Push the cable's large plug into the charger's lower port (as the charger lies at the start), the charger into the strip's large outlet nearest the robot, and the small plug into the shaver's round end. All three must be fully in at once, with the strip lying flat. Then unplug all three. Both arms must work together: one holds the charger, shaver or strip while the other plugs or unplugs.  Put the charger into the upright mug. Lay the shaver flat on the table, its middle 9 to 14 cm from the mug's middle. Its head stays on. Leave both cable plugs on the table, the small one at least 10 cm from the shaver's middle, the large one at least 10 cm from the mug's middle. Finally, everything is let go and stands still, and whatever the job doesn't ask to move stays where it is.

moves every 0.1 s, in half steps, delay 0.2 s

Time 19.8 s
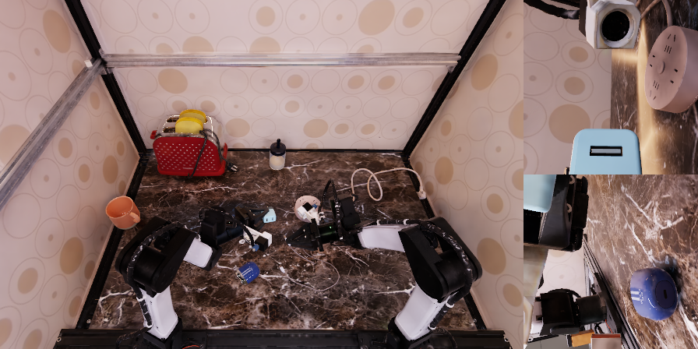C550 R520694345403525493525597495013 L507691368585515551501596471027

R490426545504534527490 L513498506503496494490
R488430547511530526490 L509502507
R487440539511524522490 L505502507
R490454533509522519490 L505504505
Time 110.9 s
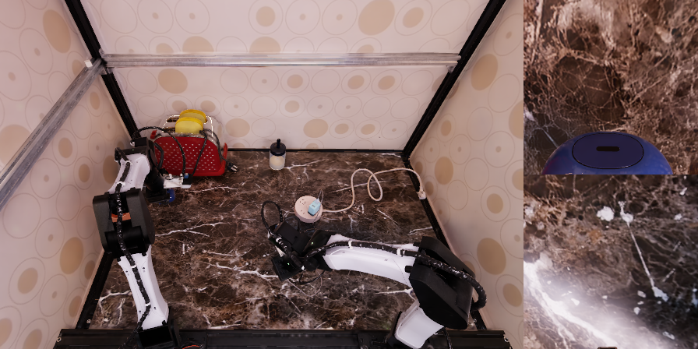C550 R514711331473594521586513549009 L414705395503599515521515403055

R521522511514504486492 L489554446468494500490
R517524506510502489492 L494548455476496499490
R518528500505502491492 L496548457478496499490
R517528496503502490492 L498552457478498497490
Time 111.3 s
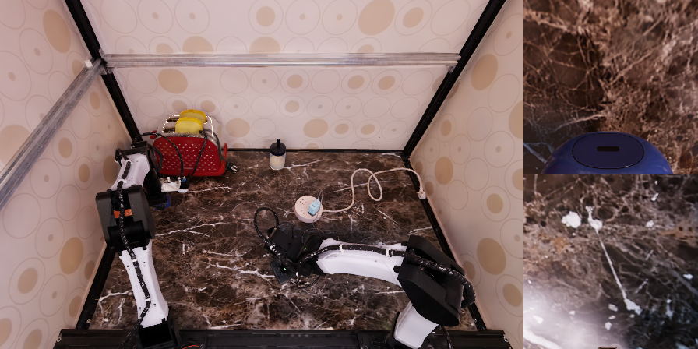C550 R516714333480594528587504548009 L411710392500600508524508403055

R517524496503502492492 L499552460478498497490
R515524496503500494492 L499552462478498497490
R515524496503500494492 L499554460478498497490
R515524496501500492492 L502554458476498497490
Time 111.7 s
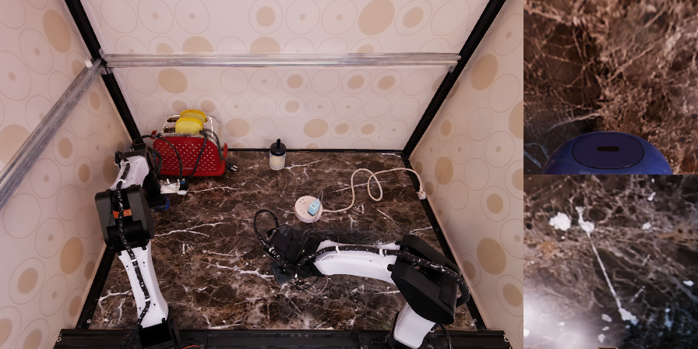C550 R516717333481594529588503548009 L410712392500600508524508403055

R515518496501502492492 L504550458476498497490
R515514496501502494492 L504544458478500497490
R515508496503502494492 L506540458478500497490
R515508496503500494492 L506538456476500497490
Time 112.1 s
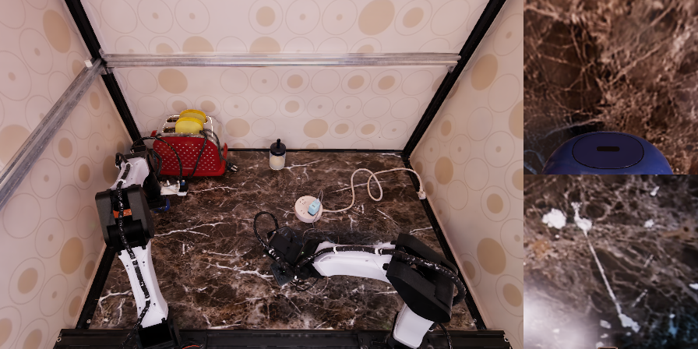C550 R516719333481594529588502548009 L409714392500600508525508403055

R517508494501500492492 L504534458478500497490
R517508494501500492492 L506534458478500497490
R515506494501500494492 L505530460478500495490
R513506494 L505522466482500496490
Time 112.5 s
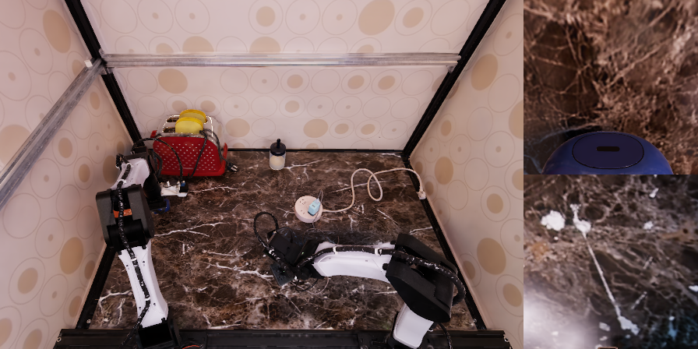C550 R516719333482594530588502548009 L409716391500600506525506403055

R508502497 L503514474486500496490
R504498499 L505514474486500496490
R504498499 L505514476488500496490
R504498499 L505514480490500499490
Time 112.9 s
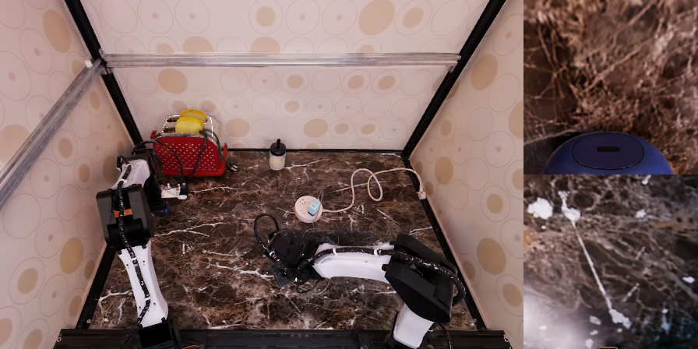C550 R517720333483594530588500548009 L409717389500600503525503403055

R504498499 L504514484490500499490
R504498499 L504514484492500499490
L504514486492500499490
L504514486492500499490
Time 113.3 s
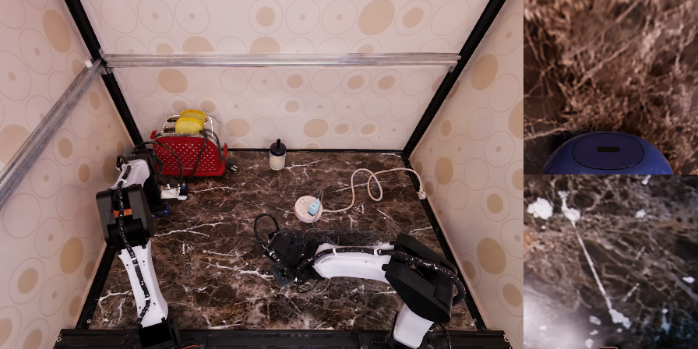C550 R517720333483594530588500548009 L410717388500600502525502403055

L504514488492500499490
R500498500500502500518 L501506494496500499530
R500498500500502500518 L500500500500500500530
R498498500500500500514 L500498502502500500526
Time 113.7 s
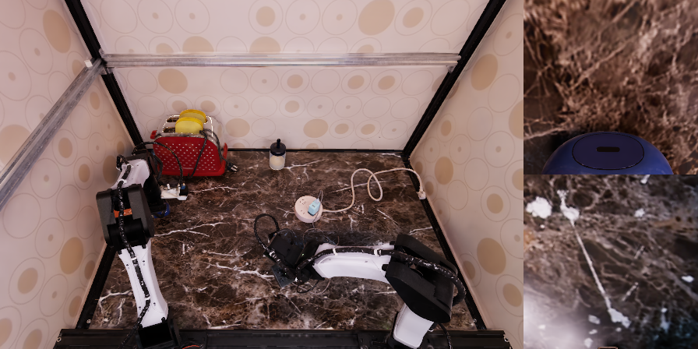C550 R518720332484594530588500548011 L410717388501600501525501403058

R494496503 L496484514510500501500
R494490503 L497466524514500504500
R494482501 L499454526514500504500
R494464503 L506428529516500502500
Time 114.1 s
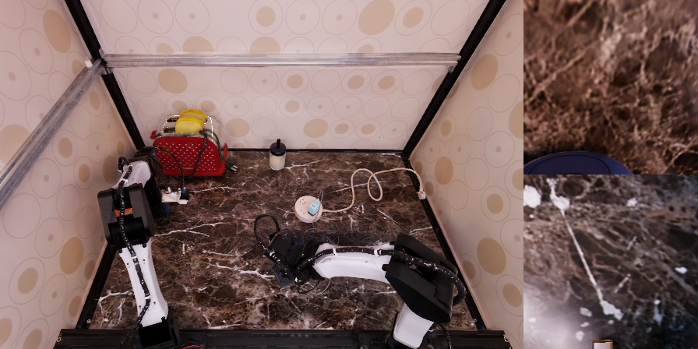C550 R519720332485594529588499548026 L410720385502600495525495403084

R489446505 L512402534518500502500
R489432509503500506500 L529388540523496495500
R494428511501500508500 L545382540526494485500
R516440518498500512495 L574392536532490474492
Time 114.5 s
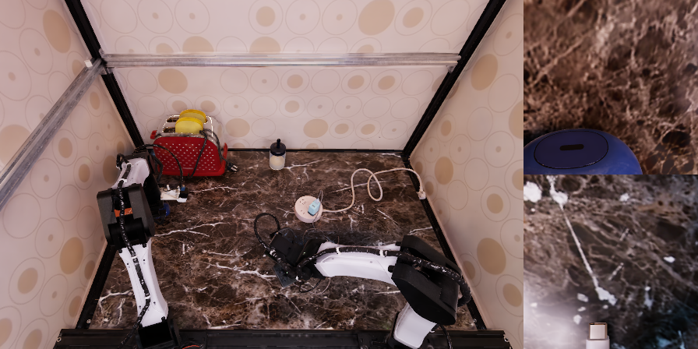C550 R519715332485594529588499548026 L410714385502600494526494404084

R531450526494500513495 L594398533537486467492
R527466524494498513500 L585410532536488473495
R534480521492496513500 L590422524538488473490
R536492517490492515500 L592436520538488475490
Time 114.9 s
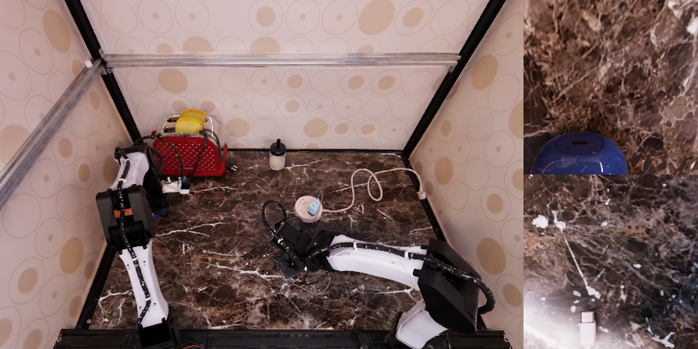C550 R523705336480593531589504545021 L419707385514599498530494405076

R538490521489490519500 L597444515540488475494
R536484529491492521492 L600440522544488476490
R529480528493490523492 L601438526546488474490
R527480528493488525500 L601440526546488474495
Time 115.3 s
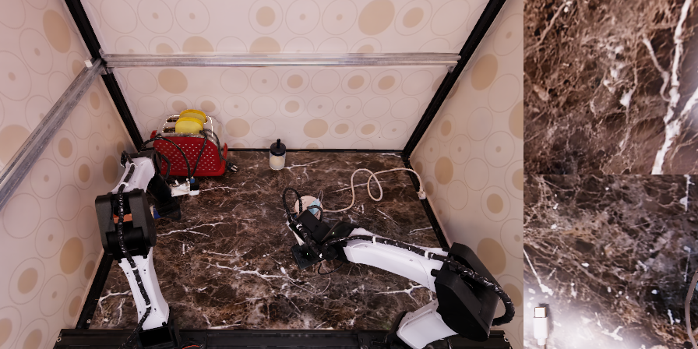C550 R532704340476593527589510544017 L432706379524597502535494406062

R514486518493488519500 L578442537543490480500
R516484518495488522500 L578442535543490480490
R518484517495488522500 L583442531543488478490
R527480522493488523500 L596444519542488473494
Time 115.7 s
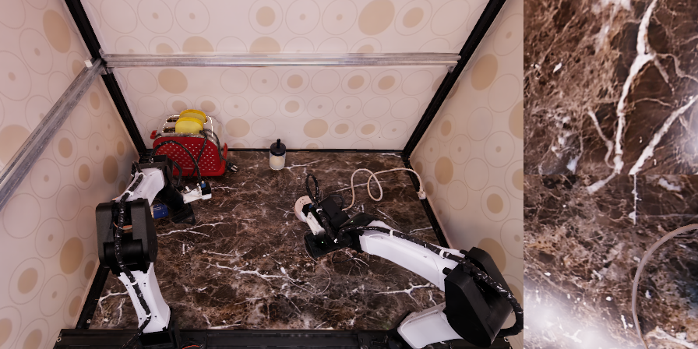C550 R538702345469592525588518544013 L443705376532594510539497408053

R520482519495490520500 L581438529541492477500
R516482516495488522495 L580436535542492475490
R515476520497488524495 L585438532542490473490
R524472530497488526500 L600442520542490471495
